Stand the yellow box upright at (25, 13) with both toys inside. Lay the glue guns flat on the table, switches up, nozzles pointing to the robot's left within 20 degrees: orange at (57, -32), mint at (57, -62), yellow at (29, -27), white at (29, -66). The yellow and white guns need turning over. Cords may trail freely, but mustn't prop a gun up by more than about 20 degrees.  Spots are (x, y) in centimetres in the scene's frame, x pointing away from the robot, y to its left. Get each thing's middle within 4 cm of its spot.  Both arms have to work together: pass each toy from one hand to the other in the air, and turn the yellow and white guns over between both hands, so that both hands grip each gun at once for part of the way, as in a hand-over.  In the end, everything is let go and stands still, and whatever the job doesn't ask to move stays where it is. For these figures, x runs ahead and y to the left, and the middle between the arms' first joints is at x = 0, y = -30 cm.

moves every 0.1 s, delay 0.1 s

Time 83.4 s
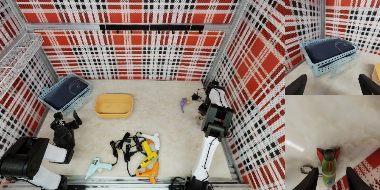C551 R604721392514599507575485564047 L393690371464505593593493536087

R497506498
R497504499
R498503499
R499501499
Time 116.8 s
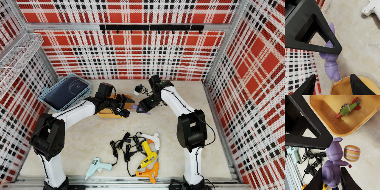C551 R494691376439579499556545569027 L485688382581554523464577447057

L512505504
L511506504
L509504504
L507501503
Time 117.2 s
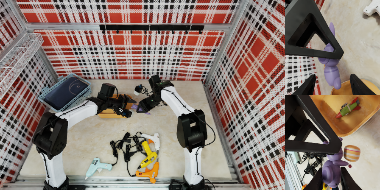C551 R494691376439579499556545569027 L488690383581554523464576447057

L505499502
L505499502
L505499502
L505499502
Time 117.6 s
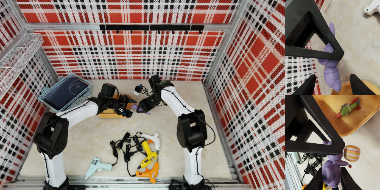C551 R494691376439579499556545569027 L488690383581554523464577447057

L504499501
L502500501
hold
hold
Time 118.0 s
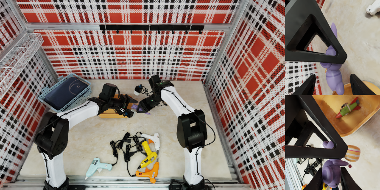C551 R494691376439579499557545569027 L489690384580554525464577447057

hold
hold
hold
L500501499500500500460
L500501499500500500460
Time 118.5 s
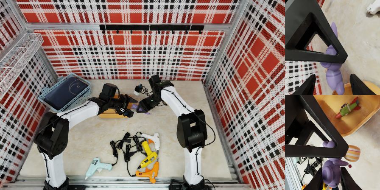C551 R494691376439579499557544569027 L489690384580554525464577447048

L500501499499500500461
L500500499500501500474
L500500499500501500474
L500500499500501500474
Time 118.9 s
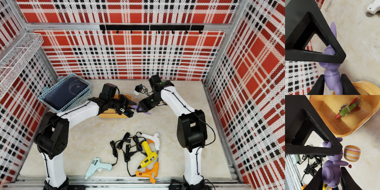C551 R495690376439579499557544569027 L489690384580554525464577447027

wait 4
R500500499499499500529
R500500499499499500529
R500500499499499500525
R500503498
R500504498
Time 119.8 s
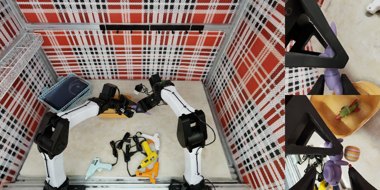C551 R494689376439579500557544570055 L489691384580554525464577448027

R500504499
R500503499
R500503499
R500503500
